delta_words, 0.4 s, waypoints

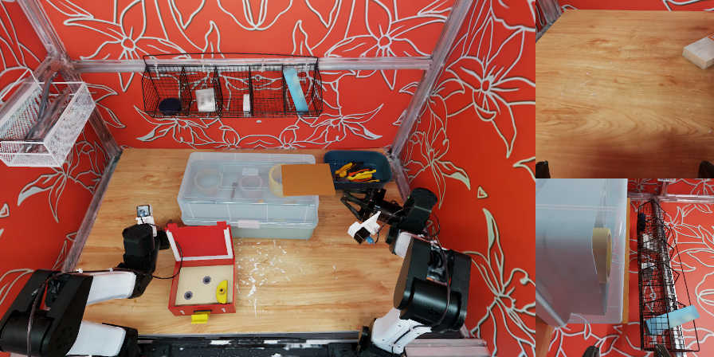R 215 663 491, -88 1 48, -2 -100 -3, 32. L -365 797 484, -20 40 89, 98 8 19, 96. Camera 877, -1 76 64, 100 1 0

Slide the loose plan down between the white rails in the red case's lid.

R left 34 down 1 away 35 tipnear 1 ccw 1 tipleft 1 open 1 L right 0
